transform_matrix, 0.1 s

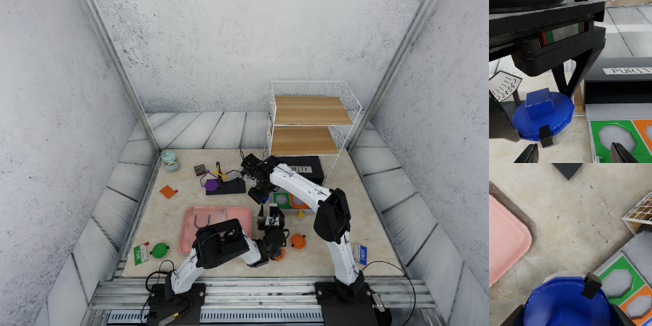R 349 -17 126, 20 -1 -98, 69 -70 15, 64. L 296 -49 114, 100 -1 -1, -1 -100 -2, 56. Camera -135 56 890, 66 0 -75, -1 -100 0
right matrix: 0.691 0.695 0.200 0.349 0.710 -0.704 -0.007 -0.017 0.136 0.146 -0.980 0.126; gripper: 0.064
left matrix: 0.014 -0.011 1.000 0.296 -0.020 -1.000 -0.011 -0.049 1.000 -0.020 -0.014 0.114; gripper: 0.056

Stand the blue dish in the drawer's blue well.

right matrix: 0.691 0.695 0.200 0.349 0.710 -0.704 -0.007 -0.017 0.136 0.147 -0.980 0.126; gripper: 0.053
left matrix: 0.012 -0.013 1.000 0.303 -0.020 -1.000 -0.013 -0.045 1.000 -0.020 -0.013 0.114
